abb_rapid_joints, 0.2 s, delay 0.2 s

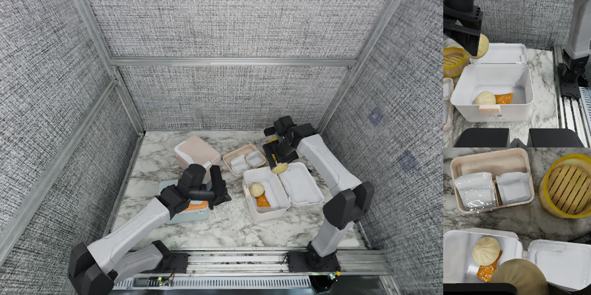R joints 19 102 104 -73 2 -1, 339 -192 207, 32 8 -95, 33 -94 3, 70. L joints -41 62 51 -21 35 19, 180 37 219, 15 -89 -43, -98 -17 2, 0. Camera -121 66 900, 63 -1 -77, -1 -100 0
T_ROB_R: MoveAbsJ [19.4,102.4,104.4,-72.9,1.7,-0.7], vmax, fine, tool0;
T_ROB_R: g_MoveTo 69.5;
T_ROB_L: MoveAbsJ [-40.7,61.6,50.7,-21.2,35.1,18.8], vmax, fine, tool0;
T_ROB_L: g_MoveTo 0.0;

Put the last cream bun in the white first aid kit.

T_ROB_R: MoveAbsJ [26.1,95.4,100.3,-76.8,3.6,10.3], vmax, fine, tool0;
T_ROB_R: g_MoveTo 64.2;
